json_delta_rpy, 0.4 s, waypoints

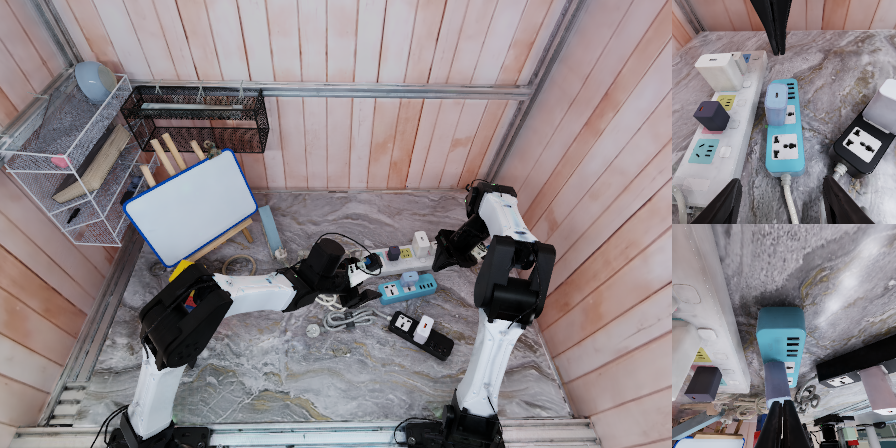R 375 -327 102, -10 41 -91, -97 -23 1, 0. L 331 -155 98, 24 -83 -50, -97 -22 -11, 57. Camera -115 -43 872, 64 -2 -77, -2 -100 1

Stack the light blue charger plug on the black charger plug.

{"right": {"position": {"x": 0.0, "y": 0.0, "z": 0.1}, "rotation": {"roll": 0.0, "pitch": -0.1, "yaw": 0.0}}, "left": {"position": {"x": 24.0, "y": -68.4, "z": -5.1}, "rotation": {"roll": -6.4, "pitch": -3.9, "yaw": 0.6}, "grip": 0.66}}
